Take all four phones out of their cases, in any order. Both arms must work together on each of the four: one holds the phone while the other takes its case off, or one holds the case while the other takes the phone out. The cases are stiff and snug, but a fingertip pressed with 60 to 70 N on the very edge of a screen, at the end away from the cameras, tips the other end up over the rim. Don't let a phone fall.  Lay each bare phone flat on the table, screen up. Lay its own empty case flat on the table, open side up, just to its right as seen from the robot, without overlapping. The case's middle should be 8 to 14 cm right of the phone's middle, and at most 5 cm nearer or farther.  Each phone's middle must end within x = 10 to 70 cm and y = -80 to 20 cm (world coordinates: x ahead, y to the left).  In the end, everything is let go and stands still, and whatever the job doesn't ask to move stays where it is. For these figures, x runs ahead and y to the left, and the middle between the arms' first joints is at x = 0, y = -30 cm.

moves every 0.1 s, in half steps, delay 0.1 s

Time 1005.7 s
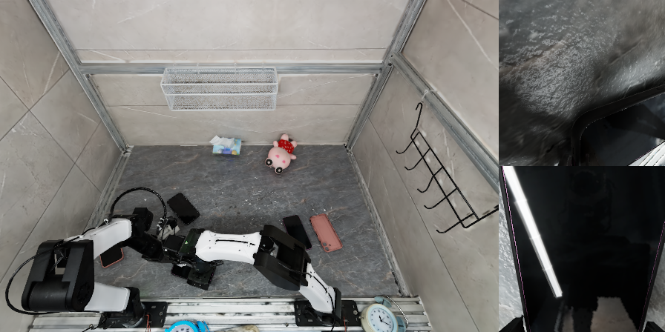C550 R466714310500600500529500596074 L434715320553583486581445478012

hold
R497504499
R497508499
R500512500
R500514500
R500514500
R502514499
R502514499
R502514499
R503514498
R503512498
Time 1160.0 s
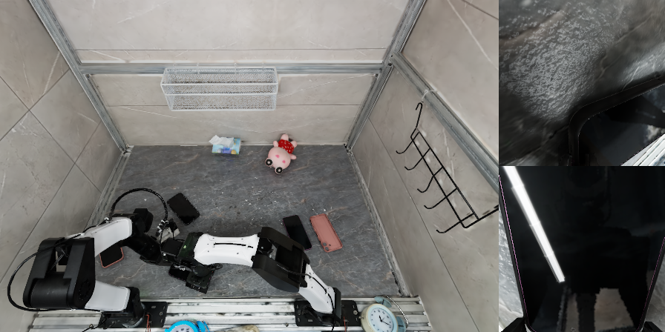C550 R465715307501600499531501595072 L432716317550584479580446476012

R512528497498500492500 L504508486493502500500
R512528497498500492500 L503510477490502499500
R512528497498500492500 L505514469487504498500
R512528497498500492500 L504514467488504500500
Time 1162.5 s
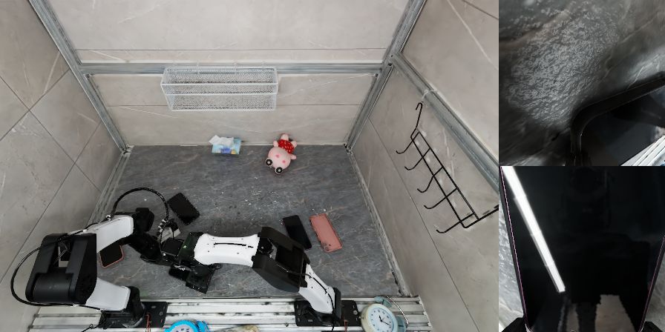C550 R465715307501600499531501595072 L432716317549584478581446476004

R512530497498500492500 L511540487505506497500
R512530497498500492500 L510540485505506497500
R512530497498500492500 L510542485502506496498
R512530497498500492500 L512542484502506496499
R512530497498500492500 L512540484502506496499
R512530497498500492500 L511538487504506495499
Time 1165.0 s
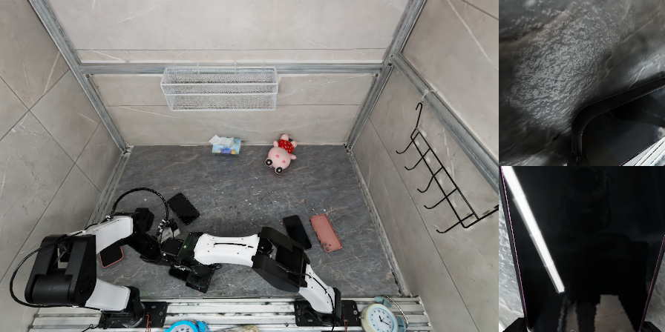C550 R465715308501600499531500595072 L432716318549585478581447475002

R511530496498500492496 L513540486502506496500
R509530488496498493490 L513540486502506496500
R510530489498498492494 L511538487502506496500
R511528496499498491500 L513538486502506496500
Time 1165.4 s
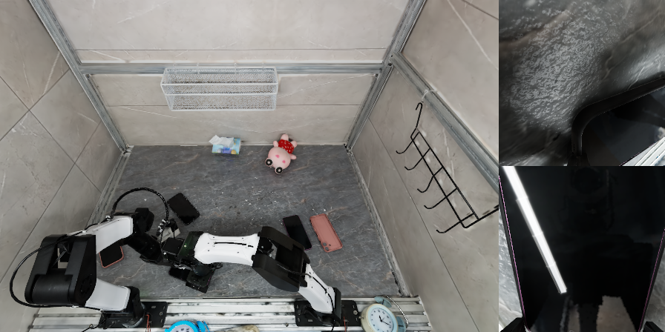C550 R465715308500600498532502595073 L432716318549585478581447475002

R511528496499498491500 L513538486502506496500
R512528497499498491500 L513538486502506496500
R512528497499498491500 L513538486502506496500
R511528496499498491500 L513538486502506496500
R512528497499498491500 L513538486502506496500
R512528497499498491500 L513538486502506496500
R511528496499498491500 L513538486502506496500
R512528497499498491500 L513538486502506496500
R511528496499498491500 L513538486502506496500
R511528496499498491500 L513538486502506496500
R511528496499498491495 L513538486502506496500
R512528497499498491495 L513538486502506496500
R512528497499498491495 L511538487502506496500
R512528497499498491508 L513540486502506496500
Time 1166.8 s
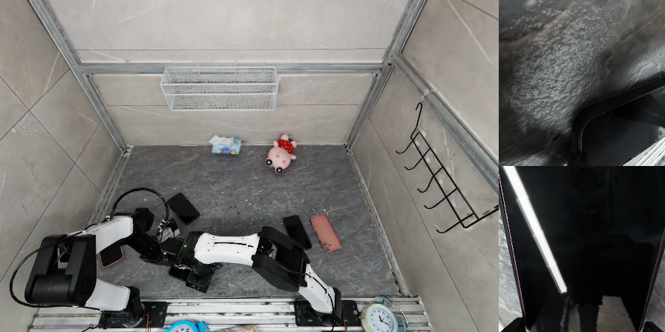C550 R465715308500600498532502595072 L432716318549585478581447475002

R511528496499498491500 L513538486502506496500
R511528496499498491500 L513538486502506496500
R512528497499498491500 L513540486502506496500
R512528497499498491500 L513540486502506496500
R512528497499498491500 L513540486502506496500
R511528496499498491500 L511538487502506496500
R511528496499498491500 L513538486502506496500
R512528497499498491500 L513540486502506496500
R511528496499498491500 L513540486502506496500
R510524497500498493500 L513538486502506496500
R508518498499500494500 L513538486502506496500
R506514499500500496500 L513538486502506496500
R502508499501500497500 L513540486502506496500
R502508499 L513540486502506496500
R502508499 L513538486502506496500
R503508498 L513538486502506496500
R503508498 L513540486502506496500
R504508500 L513540486502506496500
R502508499 L513540486502506496500
R503508498 L513538486502506496500
R503508498 L513540486502506496500
R502504499 L513540486502506496500
R500500500 L513540486502506496500
R500496500500500500500 L513540486502506496500
R498492501 L513538486502506496500
R498492501 L513540486502506496500
R498492501 L513540486502506496500
R498492501 L513540486502506496500
R498492501 L513540486502506496500
R498492501 L513540486502506496500
R497492502 L511540487502506496500
R497492502 L513538486502506496500
R497492502 L513540486502506496500
R497490502 L513540486502506496500
R497488502 L513540486502506496500
R497486502 L513540486502506496500
R497484502 L513540486502506496500
R497484502 L513540486502506496500
R497484502 L513540486502506496500
R497484502 L513540486502506496500
R497484502 L513540486502506496500
R497484502 L513540486502506496500
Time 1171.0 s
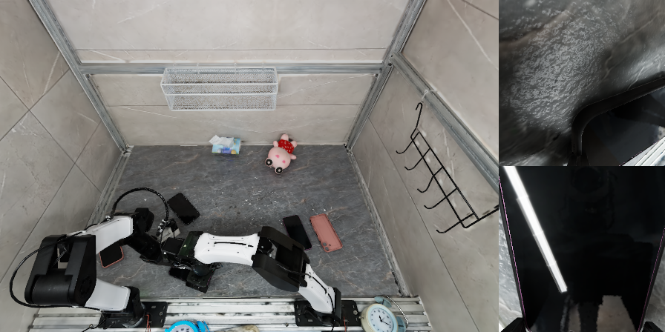C550 R465715308501600498532502595072 L432716318549585479581447475002

R497486502 L513540486502506496500
R497486502 L511540487502506496500
R495488503 L511540487502506496500
R494488501 L511540487502506496500
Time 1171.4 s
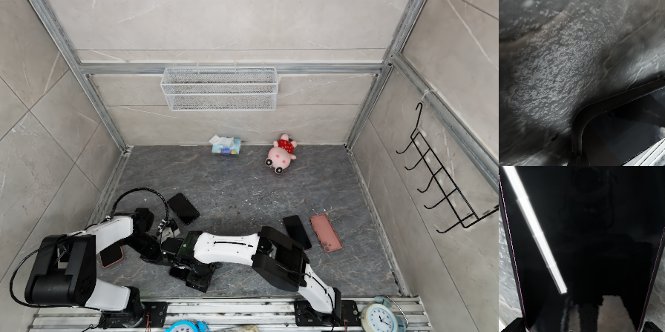C550 R465715308501600498532502595072 L432716318549584479581446475002

R494490501 L510540485503506498500
R492492502 L508540486503506498500
R494494501 L508540486503506498500
R497498499502500503508 L508540486502506499500
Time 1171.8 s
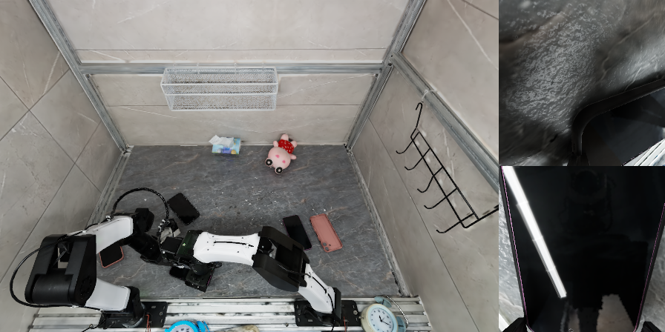C550 R465714308501600498532501595071 L432716318550584479580446475001

L508540486502506499500
L508540486502506499500
R503498498500500500508 L508540486503506498500
R505500497 L508540486503506498500
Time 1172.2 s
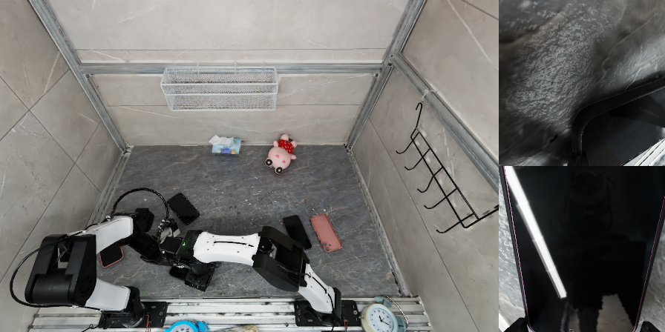C550 R464713308500600498532501595069 L432716318550584479580446475001

R505500497 L508540486503506498500
R505502497499500498508 L508540486502506499500
L508540486502506499500
L508540486503506498500
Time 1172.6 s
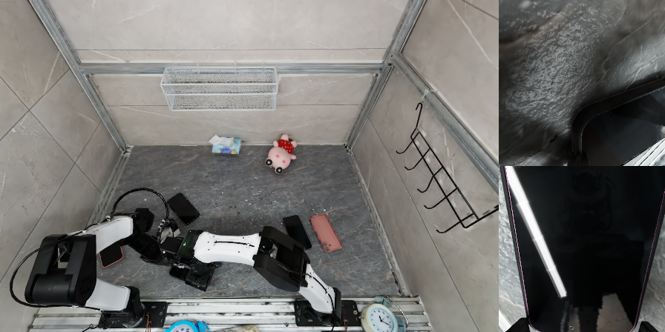C550 R465714308500600498532501595066 L432716318550584479580446475001

L508540486503506498500
L508540486502506499500
L506528490
L503516494502502499500
L503518489
L504522486
L504522486
L504522486
L504522486
L504522486
L504522486
L504522486
L504522486499504498514
L504522486499502498511
L504522486499502498508
L504518484
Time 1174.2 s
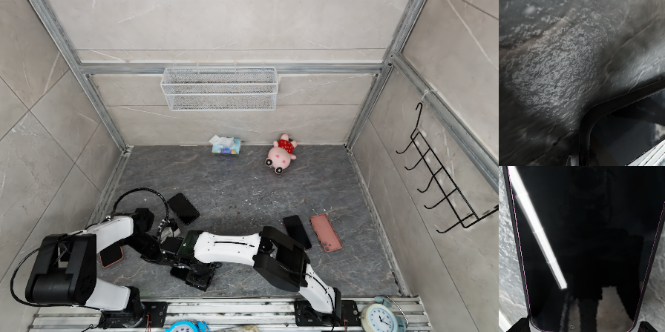C550 R465714308500600498532501595066 L432717318550584479580446474013

L503518482
L503518482
L503518482
L503518482
L503518482
L503518482
L503518482
L503518482
L503518482
L503518482
L500504493499502498500
L498490501502500499500
L497490502503496498500
L498490504502492496500
L500490500502492496500
L499494498501494497500
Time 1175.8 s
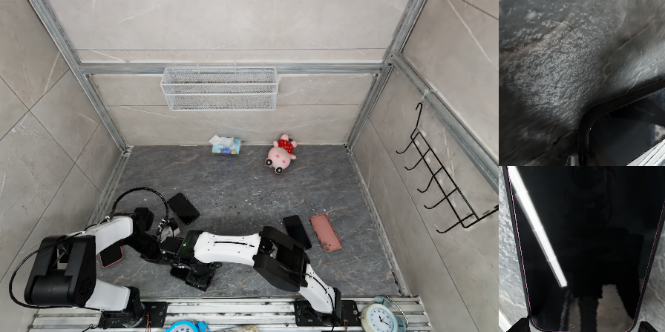C550 R465714308500600498532501595066 L432716319550585481581447474013

L501494497500494496500
L501496495500496496500
L501496495
L503496494
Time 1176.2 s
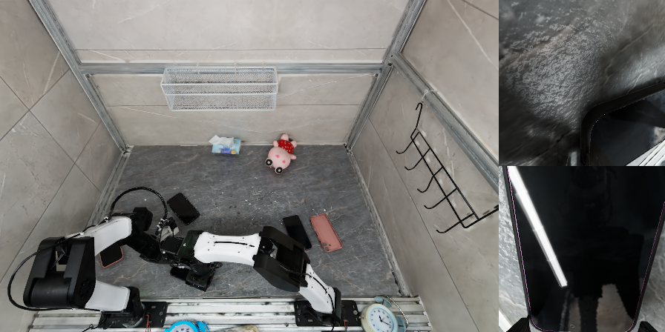C550 R465714308500600498532501595066 L432716319550585483581447475013

L505498493
L504500491
L502502492
L501500495
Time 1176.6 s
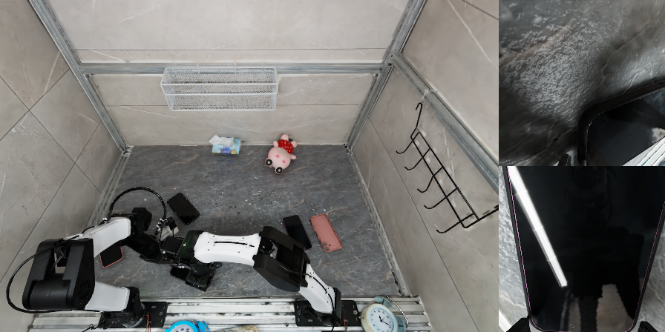C550 R465714308500600498532501595066 L432715319551584483580446475013

hold
hold
hold
R504500500501500502521
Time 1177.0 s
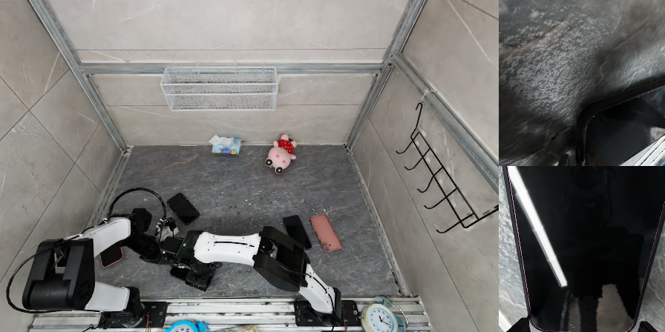C550 R465714308500600498532501595066 L432715318552584482580445476013

R510498497503502501521
R511504496502502499511
R503506498
R500510500
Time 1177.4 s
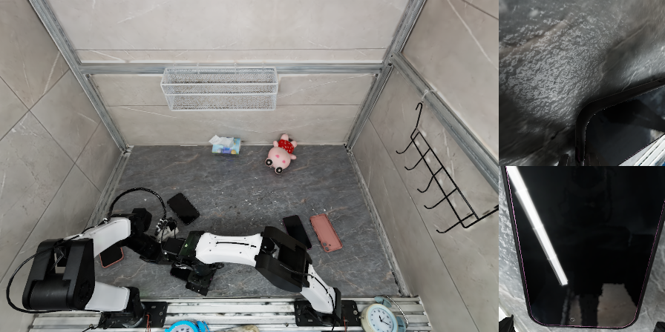C550 R466714307501600498533501594086 L432715318552584482580445476013

R500512500
R500516500
R500520500
R500518500
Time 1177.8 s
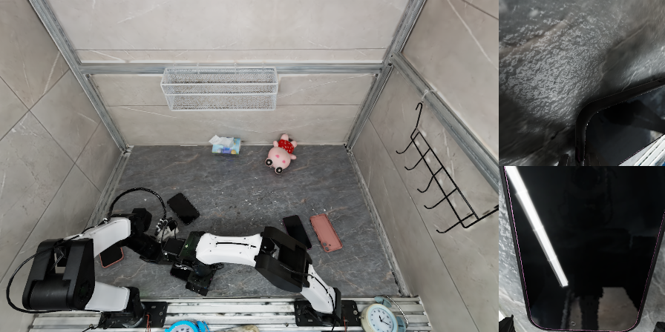C550 R466714307500600498533501594086 L432715318552584482580445476013

R502516499
R502514499
R503512501
R503512501
